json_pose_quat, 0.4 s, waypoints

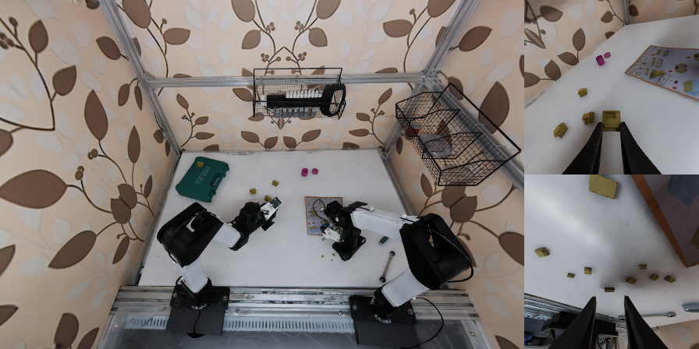R 175 -221 30, -17 -18 -97, 71 -71 1, 37. L 335 63 80, 73 -54 -42, -67 -66 -32, 24. Camera -135 51 881, 63 7 -78, 7 -100 -4
{"right": {"position": [0.175, -0.221, 0.030], "rotation": [0.050, 0.917, 0.379, -0.111], "gripper": 0.037}, "left": {"position": [0.335, 0.063, 0.080], "rotation": [0.072, 0.741, -0.403, 0.531], "gripper": 0.024}}

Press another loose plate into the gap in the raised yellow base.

{"right": {"position": [0.174, -0.220, 0.016], "rotation": [0.047, 0.922, 0.365, -0.121], "gripper": 0.036}, "left": {"position": [0.334, 0.063, 0.080], "rotation": [0.071, 0.740, -0.405, 0.532], "gripper": 0.000}}
